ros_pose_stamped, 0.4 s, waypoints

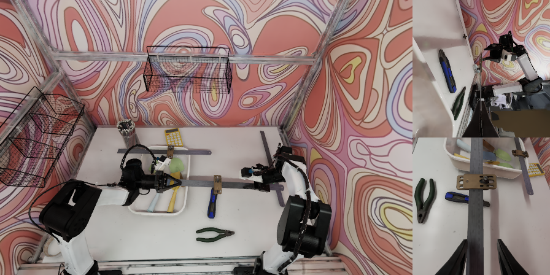R 319 -271 153, 18 67 -72, 98 -3 22, 45. L 320 9 151, -1 -100 -9, -16 -8 98, 2. Camera -77 -74 910, 64 -4 -76, -3 -100 3
right_pose: {position: {x: 0.3192, y: -0.2714, z: 0.1532}, orientation: {x: -0.638, y: -0.672, z: -0.331, w: 0.177}}
right_gripper: {position: 0.0455}
left_pose: {position: {x: 0.3195, y: 0.0087, z: 0.1505}, orientation: {x: 0.734, y: -0.063, z: 0.053, w: 0.674}}
left_gripper: {position: 0.0015}

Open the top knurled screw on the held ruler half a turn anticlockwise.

right_pose: {position: {x: 0.3146, y: -0.2481, z: 0.1760}, orientation: {x: -0.833, y: -0.462, z: -0.197, w: 0.230}}
right_gripper: {position: 0.0316}
left_pose: {position: {x: 0.3195, y: 0.0089, z: 0.1533}, orientation: {x: 0.732, y: -0.070, z: 0.060, w: 0.676}}
left_gripper: {position: 0.0000}
